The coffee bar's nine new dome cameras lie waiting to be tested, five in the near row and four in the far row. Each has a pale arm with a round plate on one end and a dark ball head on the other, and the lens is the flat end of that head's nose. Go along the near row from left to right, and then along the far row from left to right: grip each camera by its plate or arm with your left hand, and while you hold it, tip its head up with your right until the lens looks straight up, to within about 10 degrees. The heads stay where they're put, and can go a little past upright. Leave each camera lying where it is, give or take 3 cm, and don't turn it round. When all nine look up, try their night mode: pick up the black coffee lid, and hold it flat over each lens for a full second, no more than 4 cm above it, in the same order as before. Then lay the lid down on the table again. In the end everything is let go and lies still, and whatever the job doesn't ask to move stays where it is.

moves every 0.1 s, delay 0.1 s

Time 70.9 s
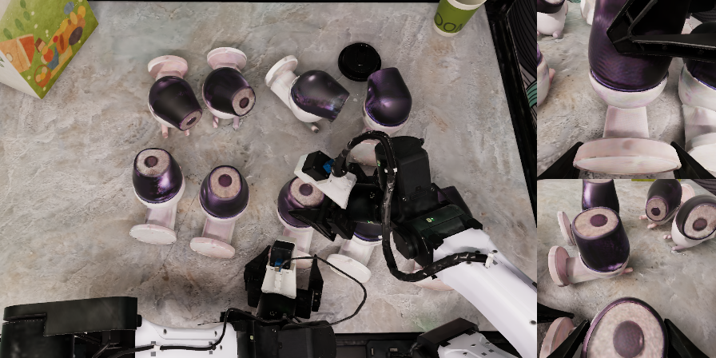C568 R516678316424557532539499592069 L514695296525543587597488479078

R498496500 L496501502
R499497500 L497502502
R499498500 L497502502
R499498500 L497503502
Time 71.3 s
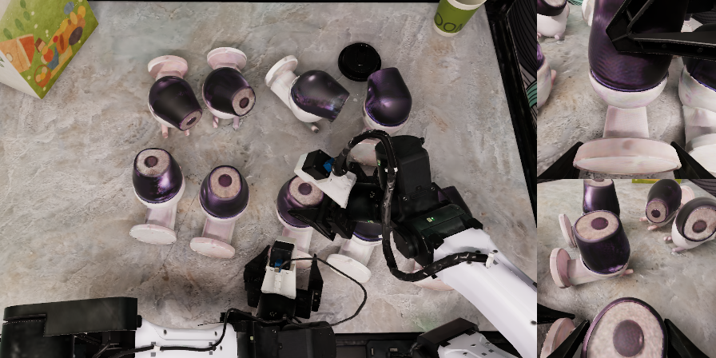C568 R516677316424556532539500592069 L514695296524542587597488479078

R499498500 L497503502
L497503502
L497503502
L497504502
L497504502
R501500499499500500527 L498501501500500500490
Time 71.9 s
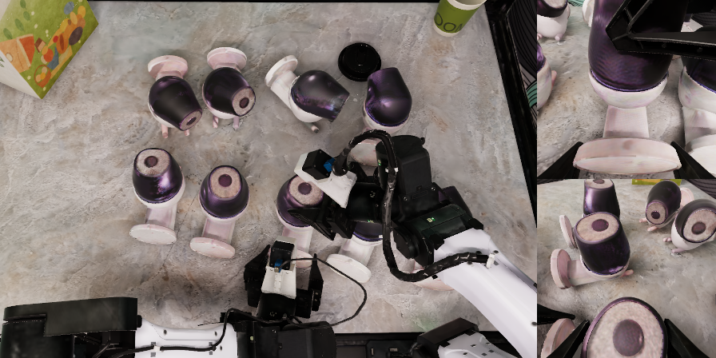C568 R515677316424556532539500592069 L514694296524542588597488479078

R502501497498500500527 L500499500
R505501495498500497519 L501499499
R513514496497502491500 L507496495501503500490
R523519495493505487500 L508496495501503501490
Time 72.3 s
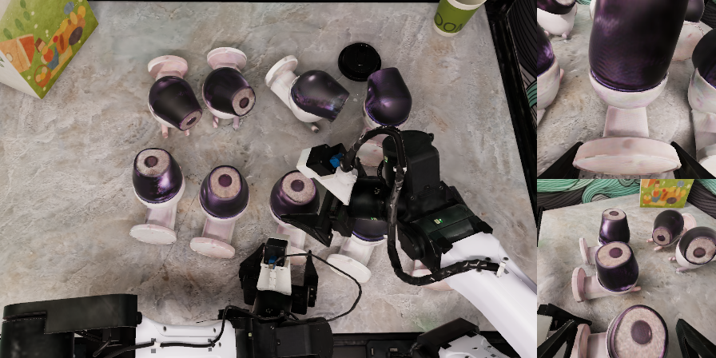C568 R513668314417547529534503594094 L511695298522542588598487482078

R530517493490507485500 L508496495501504501490
R537519493481516480500 L507497495501504502517
R541523493472523476500 L506497495501504502517
R545529495463530471500 L504489493501503502514
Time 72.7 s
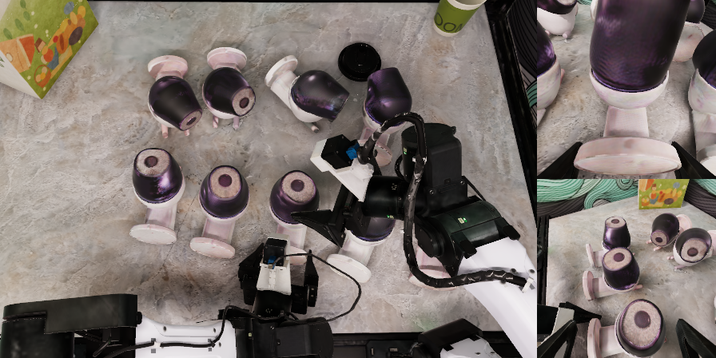C568 R517658311419551529540512591094 L511695298521542588598487483093

R551535497456535468500 L503482490500503501500
R553540500457534468500 L501472486500504502500
R554545500458531468500 L501461485499505501500
R559550499457531468500 L508447479499511503500
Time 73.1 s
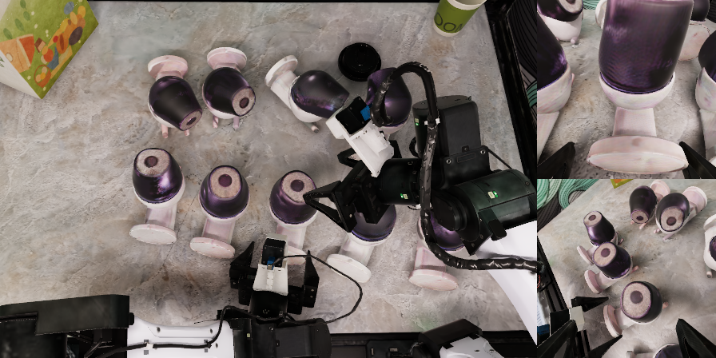C568 R523654314431567529561532572094 L509693297519542589598493483093

R563549499456531467500 L515439475498516506500
R568553502454533467494 L541454472500520512500
R570556503452533467494 L565474470502523517500
R564563501452531469495 L578500473506521522500
